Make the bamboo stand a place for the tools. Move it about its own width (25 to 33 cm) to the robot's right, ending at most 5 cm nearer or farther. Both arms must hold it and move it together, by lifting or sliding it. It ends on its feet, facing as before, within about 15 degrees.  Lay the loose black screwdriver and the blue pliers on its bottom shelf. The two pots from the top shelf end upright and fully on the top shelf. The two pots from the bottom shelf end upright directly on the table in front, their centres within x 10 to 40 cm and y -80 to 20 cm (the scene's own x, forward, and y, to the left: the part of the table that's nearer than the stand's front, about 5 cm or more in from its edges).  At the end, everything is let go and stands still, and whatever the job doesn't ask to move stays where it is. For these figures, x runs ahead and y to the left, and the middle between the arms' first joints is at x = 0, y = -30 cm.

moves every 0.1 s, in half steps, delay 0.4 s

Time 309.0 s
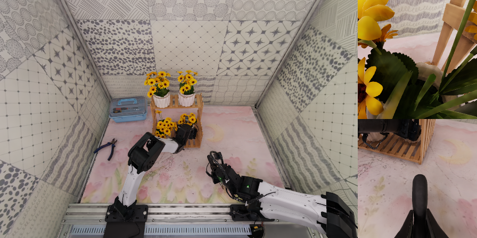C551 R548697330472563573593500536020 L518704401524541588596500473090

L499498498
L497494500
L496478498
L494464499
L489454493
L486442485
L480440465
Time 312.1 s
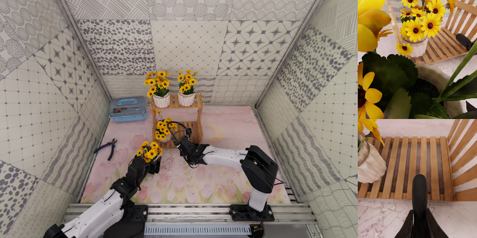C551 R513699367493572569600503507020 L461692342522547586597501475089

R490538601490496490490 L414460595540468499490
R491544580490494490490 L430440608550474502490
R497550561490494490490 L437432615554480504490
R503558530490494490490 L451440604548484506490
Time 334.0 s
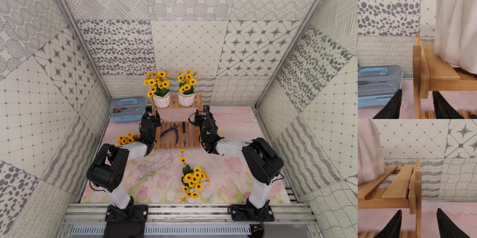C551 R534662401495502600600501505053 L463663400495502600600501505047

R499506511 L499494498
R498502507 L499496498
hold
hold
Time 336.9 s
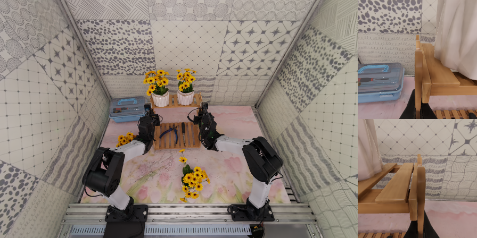C551 R533663404494508600600500506005 L462661400495509599600500505005

R512450499514500502496 L507450502517498502496
R524464502511498504496 L523460500515498503496
R537476502508498504496 L534468501514496505496
R561484500508498504496 L557474501511496504496
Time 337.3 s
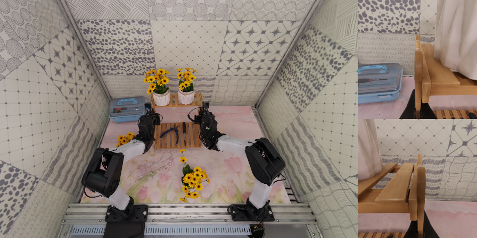C551 R534659403495507600600498505005 L463659400497509600600499503005

R580492499506498505496 L576482504509498505496
R598500499504500505496 L595490507508496504496
R608508502 L604502510505496504496
R612514504 L609510509504496505496
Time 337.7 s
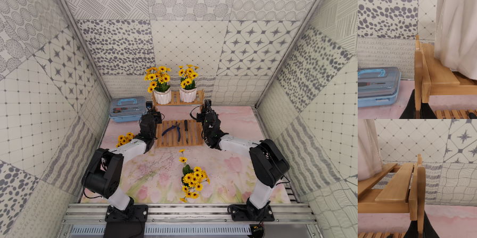C551 R539655404494505600600497506005 L468655399496506600600499504005

R611516502 L607510508502494503496
R611516502 L607510508502494503496
R611516502 L607510508502494503496
R610518501 L606512506502494503496
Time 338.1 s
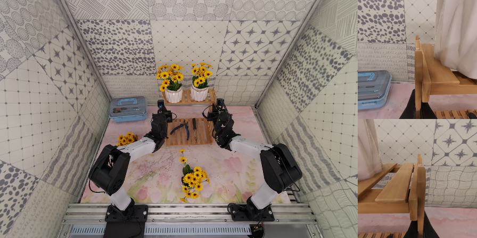C551 R553653404495503600600498505005 L482652400497503600600499503005

R608520502 L606516506501494504496
R607522500 L606518506500494503496
R607522500 L608518505500494503496
R598524499 L599520504500494503496
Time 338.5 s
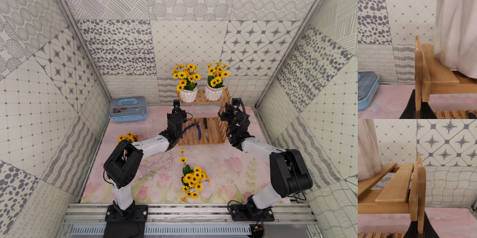C551 R574652404496503600600499504005 L504651400498502600600500502005

R590524498498496504496 L590522501498494504496
R571524500498496504496 L571522503498494504496
R558524503498496504496 L558522503498494504496
R536528505498494504496 L536526505498492504496
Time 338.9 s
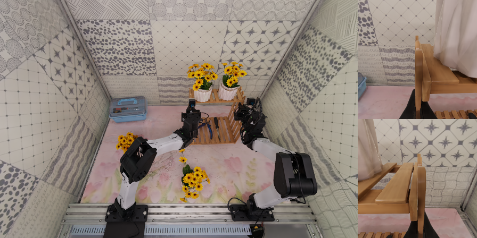C551 R593652405496502600600499504005 L522651401498501600600500502005

R523530507498494504496 L522530506498492504496
R510538510498494504496 L508538507498492504496
R501546512498494504496 L502546506498492504496
R499552511498496504496 L501552507497494502496
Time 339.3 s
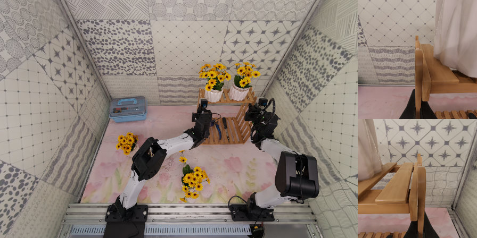C551 R604652404497502600600499503005 L533651400499500600600500501005

R499556511 L501558507497494502496
R501558507 L501560504
R501560507 L501564504
R499558506 L501564504
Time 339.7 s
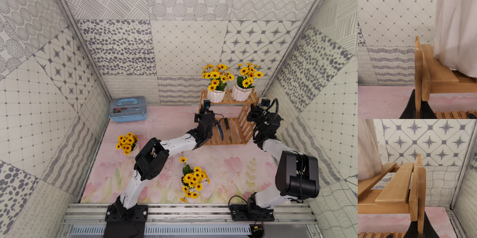C551 R606653404496503600600499504005 L535652400498500600600501502005

R496558505 L500566503
R496552505 L498560501
R496546505 L498556501
R498538504 L497548502
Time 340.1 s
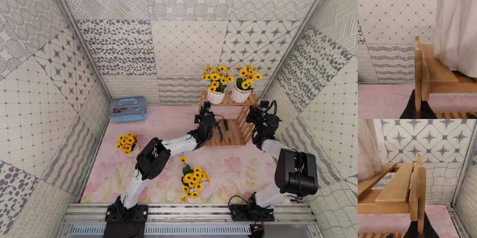C551 R606657404496503600600500504005 L535655400497501600600502503005

R498534504 L498544501
R497534502 L498544501
R497534502 L498544501
R497534502 L497544502
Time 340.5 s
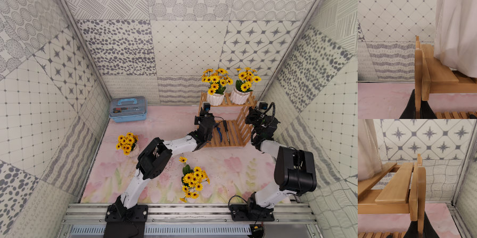C551 R606659404496503600600501504005 L535657400497501600600502503005

R497530502 L498540501
R497518502 L498528501
L499512498
L500510500
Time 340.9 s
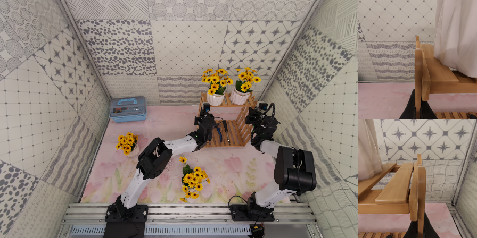C551 R606661404496503600600501504005 L535659400496501600600502504005

L500510500
L498508501
L498508501
L500508500
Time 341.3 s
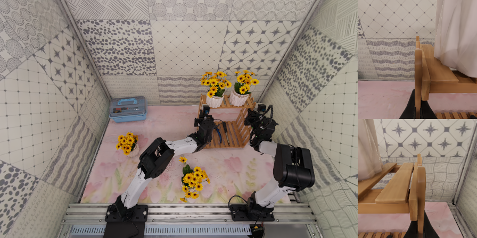C551 R606663404496503600600500504005 L535662400496501600600501504005

L500508500
L502508499
L500508500
L500508500
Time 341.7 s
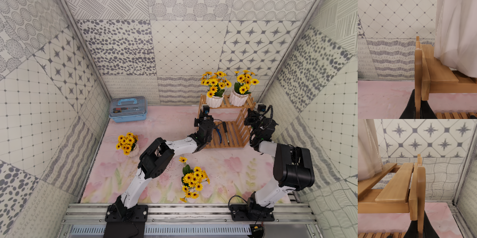C551 R606663405495503600600500505005 L535662400496501600600501504005

L500508500
L500506500
L500506500
L500506500
L500506500
L500506500
L500506500500500503524
L502504499500502503524
L502506499500502503518
L503514500496502505500
L503516500495502506500
L503516500494502505500
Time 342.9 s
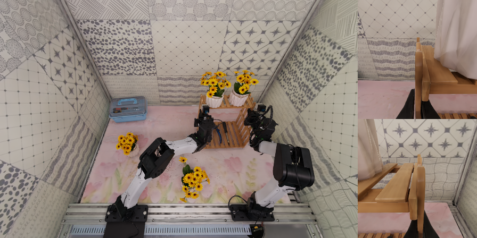C551 R606663405495502600600500505005 L535661400495499600600499505028

L504516492494502505500
L502514483495502504500
L501508459
L500498439
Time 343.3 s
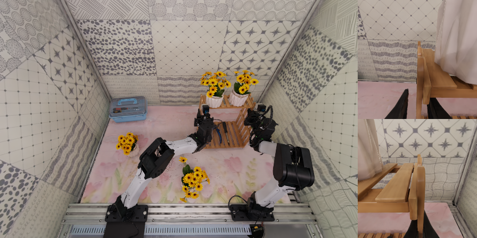C551 R606663405495502600600500505005 L535661400495499600600500505028

L513468426
L524442423505500491500
L538418445507498489500
L544412466507496492500
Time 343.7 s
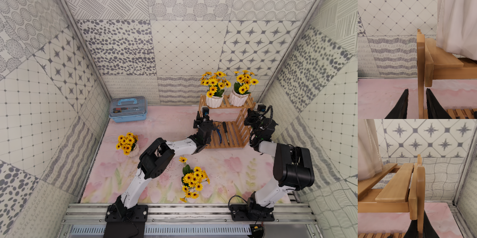C551 R606663405495502600600500505005 L534667397495503600600506505028

L557406486504496495500
L566410494
L561448506496498505500
L558496516491500515500
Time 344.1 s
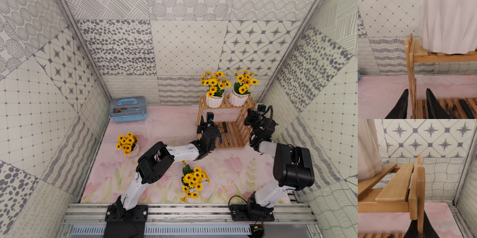C551 R606663405495502600600500505005 L540658388497501600600502503028

L541538529488500520500
L528548536488500520500
L515546536489500516500
L513534533493502511500
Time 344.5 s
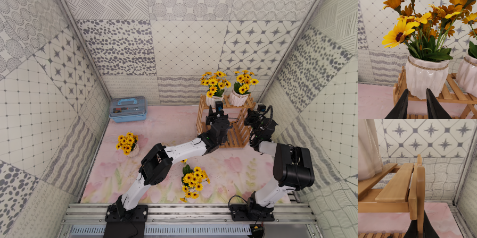C551 R606663405495502600600500505005 L548637388495496600600493505028

L507526532495502506500
L511524530496502505500
L513526523496504505500
L513528520498504504500
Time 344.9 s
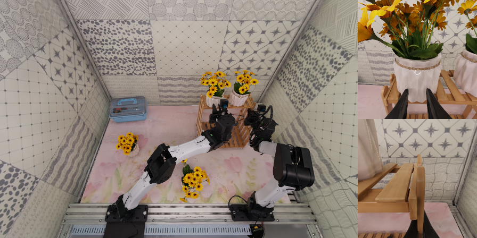C551 R606663405495502600600500505005 L551640391494499600600500506028

L509528515
L509528515
L510528513
L510528513
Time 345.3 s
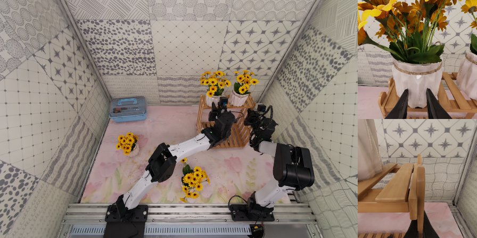C551 R606663405495502600600500505005 L551640394494499600600500506028

L510528513
L509524511
L508516507
L504502502
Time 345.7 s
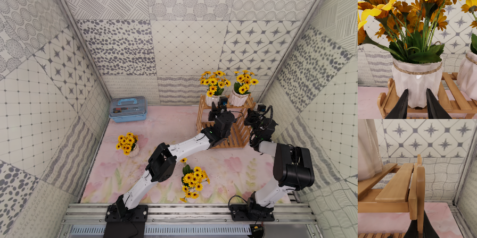C551 R606663405495502600600500505005 L551640394495499600600500505028

L502492499
L500490497
L500492497
L499494498
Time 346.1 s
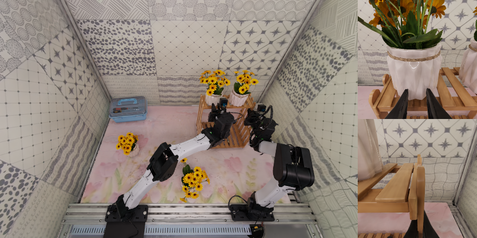C551 R606663405495502600600500505005 L552645396495501600600503505028

L499494498
hold
hold
hold
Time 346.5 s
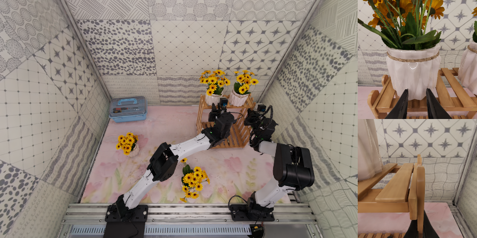C551 R606663405495502600600500505005 L552644396496500600600502504028

hold
R500502500500500500536 L500498490
R500500500500500500536 L499498483
R502500499500500500525 L499498463
L495498445
L491488421500498497505
L486480407500498497505
R503500490 L465474400502496493515
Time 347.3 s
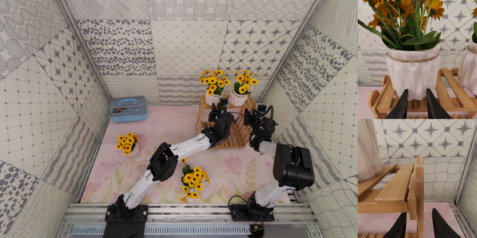C551 R606663405495502600600502505040 L552646396496501600600503504028

R504500482 L445468401505496491512
R504500456 L429466406506494488518
R506500437 L427466410507494487513
R508496415 L439466428506494488511
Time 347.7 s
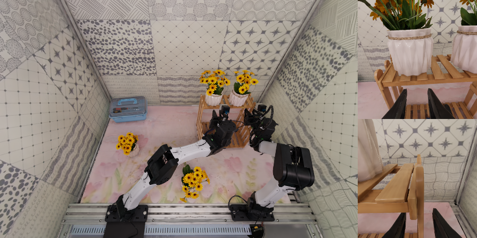C551 R606663404494502600600503506040 L553650386498503600600507502035

R507490408 L454472444505494491505
R505484399 L470476468504494492500
R504482395 L477484480504494495500
R502494415493498498500 L482486486
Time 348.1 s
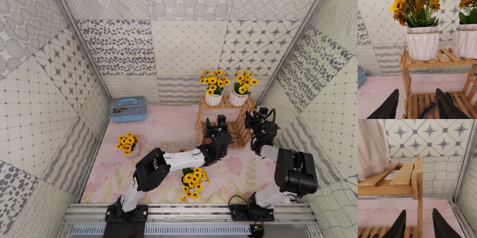C551 R606662396495502600600502505040 L544649370498502600600506502058

R499508437489496499500 L483488485
R498534471484496502500 L486488485
R500550490480498503500 L486490485
R500550500482498504500 L489488489
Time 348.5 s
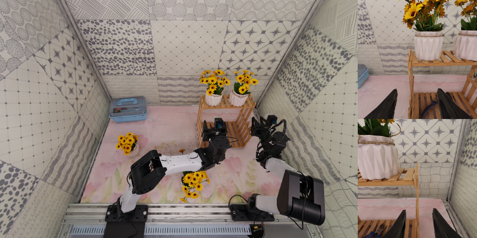C551 R608653378496495600600500504040 L542647368496501600600502504060

R501542502487500503500 L491486492
R503534500488500501500 L495490496
R503534500488500501500
R504528502490500500500 L502504499
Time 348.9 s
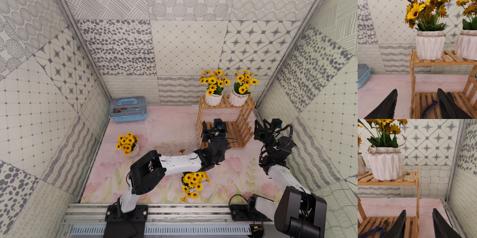C551 R607653375495497600600500505040 L541647367495501600600503505060

R502522503493500501500 L503506500
R501514502 L503506500
R500506500 L503506500
L503504500
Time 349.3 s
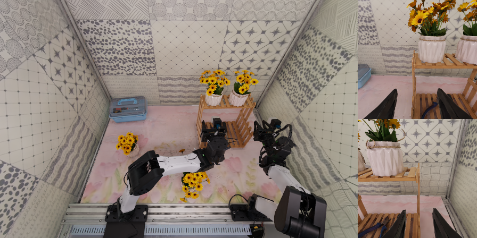C551 R607655374494500600600501506040 L540645366495500600600501505060

L503506500
L501504502
L501504502
L501504502
